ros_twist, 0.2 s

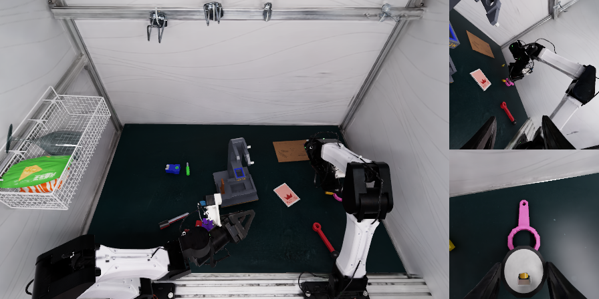R 363 -401 69, -10 -63 -77, -99 17 -1, 51. L 178 -17 216, 64 -77 -2, -39 -35 85, 56. Camera -121 56 877, 64 -1 -77, -1 -100 1

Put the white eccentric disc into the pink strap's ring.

right_twist: {linear: {x: -0.002, y: -0.009, z: -0.009}, angular: {x: 0.00, y: 0.00, z: 0.00}}
right_gripper: {position: 0.037}
left_twist: {linear: {x: 0.000, y: 0.000, z: 0.000}, angular: {x: 0.00, y: 0.00, z: 0.00}}
left_gripper: {position: 0.057}
